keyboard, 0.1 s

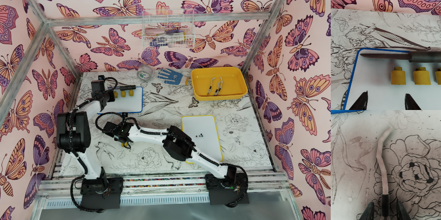R -238 957 418, -19 86 48, 98 18 7, 28. L -348 878 637, -8 68 73, 99 0 11, 48. Camera 974, -1 86 51, 100 1 0

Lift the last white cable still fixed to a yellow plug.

R> x4 L> x1
